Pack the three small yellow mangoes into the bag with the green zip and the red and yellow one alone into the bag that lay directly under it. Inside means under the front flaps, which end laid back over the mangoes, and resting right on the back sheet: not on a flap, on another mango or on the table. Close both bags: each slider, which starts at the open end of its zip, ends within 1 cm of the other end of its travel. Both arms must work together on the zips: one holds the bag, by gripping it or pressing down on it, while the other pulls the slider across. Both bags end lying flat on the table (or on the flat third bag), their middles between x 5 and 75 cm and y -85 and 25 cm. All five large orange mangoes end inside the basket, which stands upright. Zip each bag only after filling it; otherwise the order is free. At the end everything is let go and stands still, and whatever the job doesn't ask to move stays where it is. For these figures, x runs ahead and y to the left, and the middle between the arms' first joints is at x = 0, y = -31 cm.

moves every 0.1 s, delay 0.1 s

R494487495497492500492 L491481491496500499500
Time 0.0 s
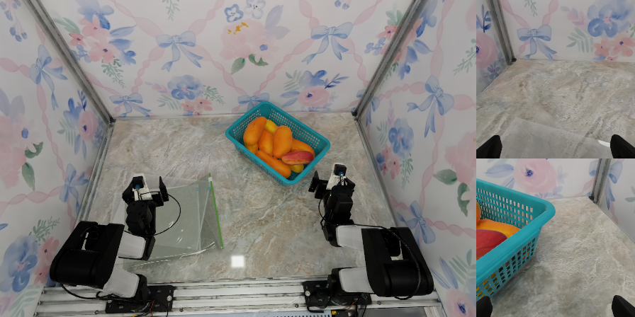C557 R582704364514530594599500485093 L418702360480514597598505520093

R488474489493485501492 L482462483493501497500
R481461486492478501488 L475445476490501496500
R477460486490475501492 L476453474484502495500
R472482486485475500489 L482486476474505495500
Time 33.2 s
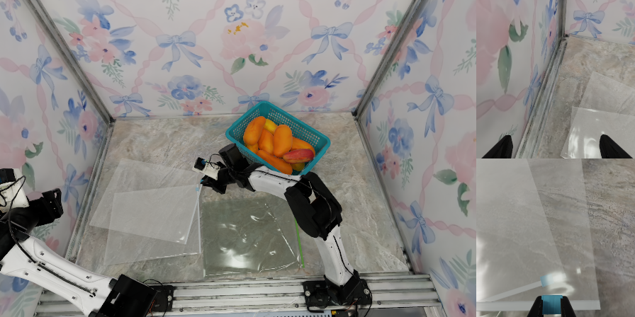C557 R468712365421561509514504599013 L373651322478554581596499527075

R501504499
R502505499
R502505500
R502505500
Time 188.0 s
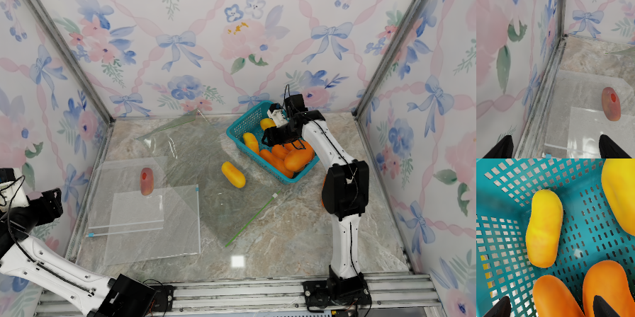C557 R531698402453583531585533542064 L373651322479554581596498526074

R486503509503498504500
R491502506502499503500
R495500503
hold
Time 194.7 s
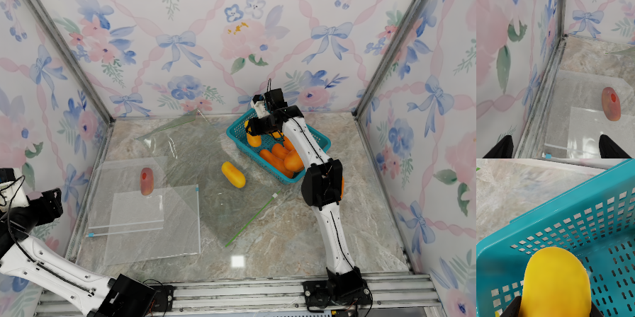C557 R514698416447576538583536543045 L373651322479554581596498526074

R502456503507503504500
R501474503505502502500
R502485502502502502500
R501488502
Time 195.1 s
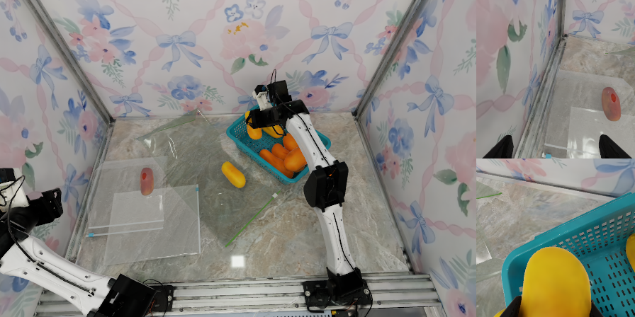C557 R514688417446572543583536543045 L373651322479554581596498526074

R502488502502502501500
R500487502503501501500
R500490502
R500491502
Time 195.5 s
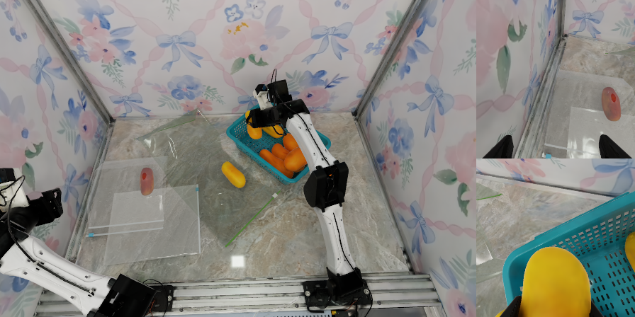C557 R515687417446572544583537542045 L373651322479554581596498526074

R500491502
R500491502
R500493501
R500496501
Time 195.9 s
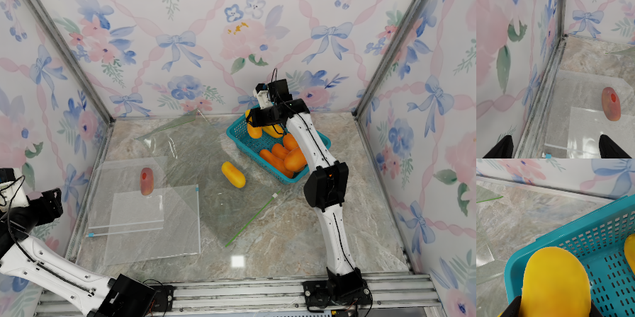C557 R514686417446571545583536542045 L373651322479554581596498526074

R500498501
hold
R499504500
R499504500
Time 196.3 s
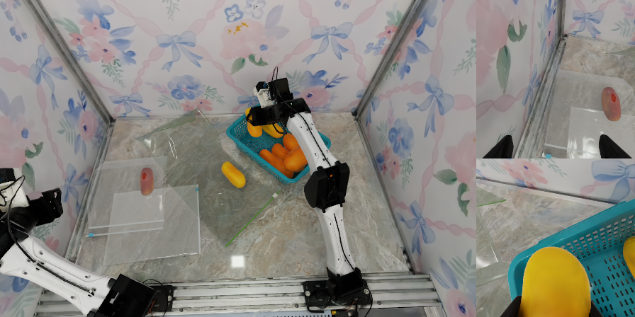C557 R514684417446570546583536543045 L373651322479554581596498526074

R500504500
R501504500
R500505499
R500504499
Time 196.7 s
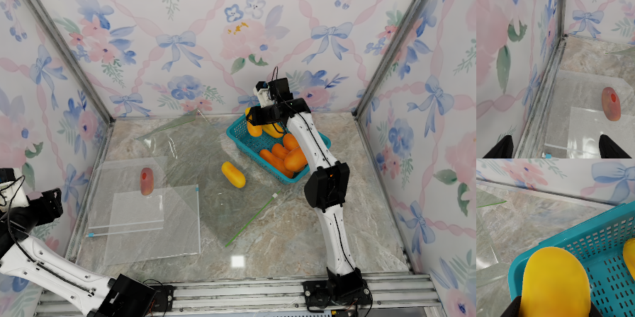C557 R514684417445570546583536543045 L373651322479554581596498526074

R500504499
R500503499
R500502499
R500502499
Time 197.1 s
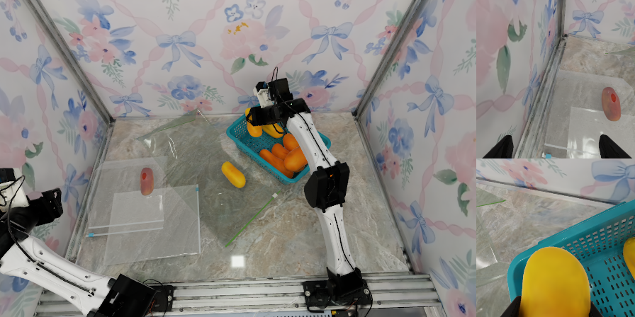C557 R514684417446570546583536543044 L373651322479554581596498526074

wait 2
R492492490500498499500
R484485479500496498500
R479479471500494497500
R472480462500492496500
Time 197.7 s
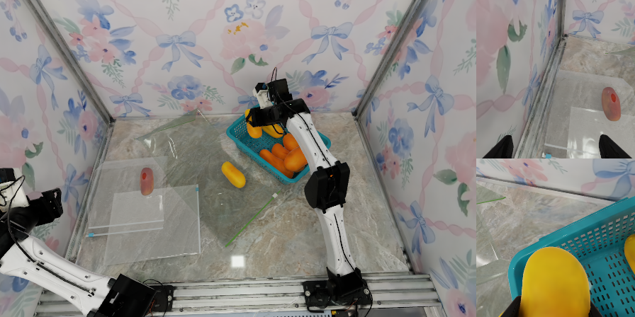C557 R513684415446571545583536543044 L373651322479554581596498526074

R470486460500492495500
R472496459499492494500
R480500473499495495500
R481506475497493493500
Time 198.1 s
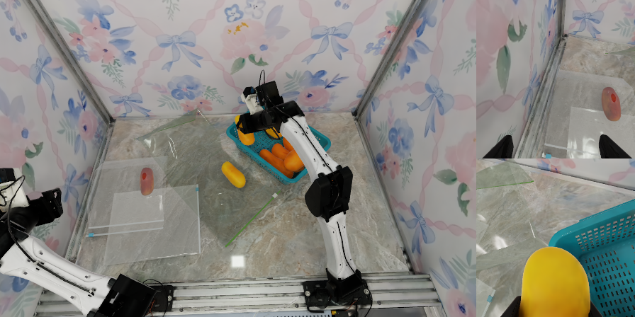C557 R504678402445574540580533550044 L373651322479554581596498526074

R481511474495491491500
R484511475494492491500
R480518471493490490500
R479531469490490489500
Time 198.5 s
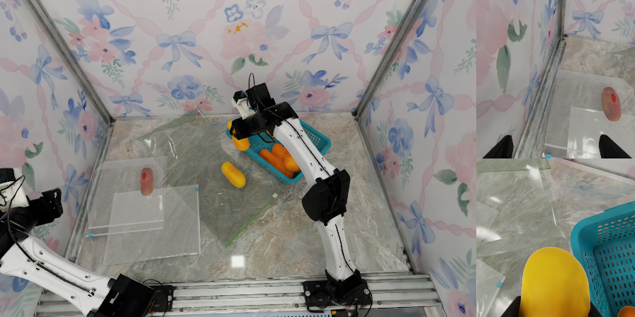C557 R498676395446577535578529555044 L373651322479554581596498526074

R480540468488490488500
R478544466487490487500
R478542465488490487506
R478539465489490487500
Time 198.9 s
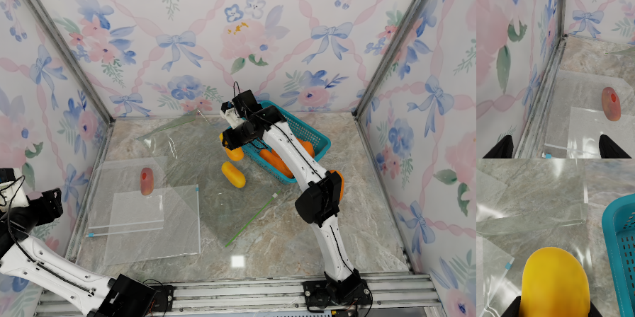C557 R492681385450583525575527560044 L373651322479554581596498526074

R479541466489490488500
R480544468490491488500
R484545471490492489500
R487551475492495491500
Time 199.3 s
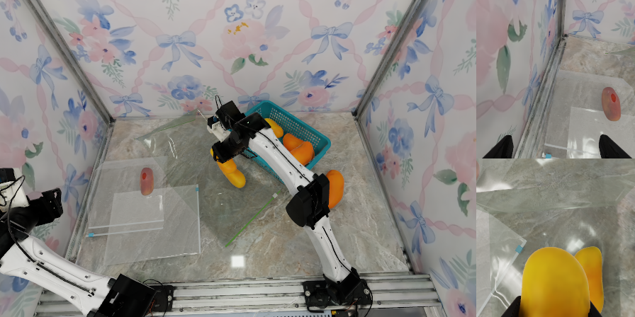C557 R484688376456588515571525566044 L373651322479554581596498526074

R489559478493497493500
R489559482495498495500
R486540491
R483525498505500504500
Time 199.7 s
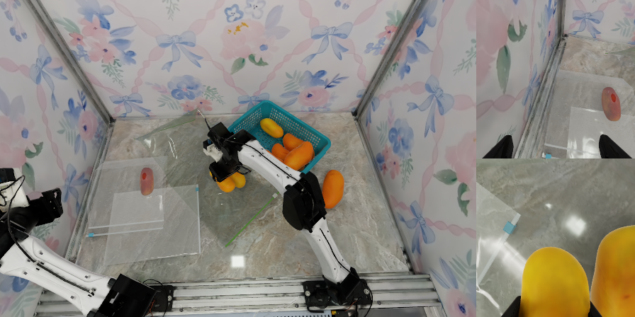C557 R482708367465594503571524566043 L373651322479554581596498526074

R487519502506500504500
R490518504505500504500
R492510505504500503500
R494503503503500502500
